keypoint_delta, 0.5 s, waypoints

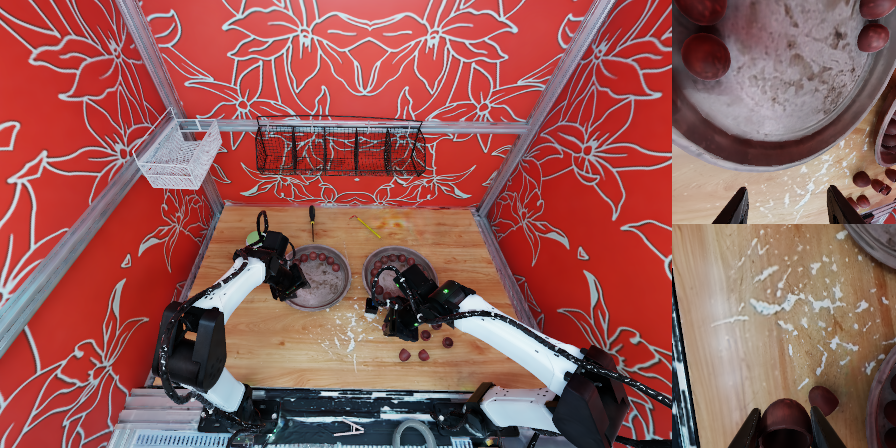R 147 746 283, -43 90 5, 17 2 98, 29. L -103 765 406, 44 89 14, 81 -46 36, 51. Camera 861, 0 75 66, 100 -1 0

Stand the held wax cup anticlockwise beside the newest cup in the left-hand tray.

R498468527430447510422445500 L527486461560420503582469520
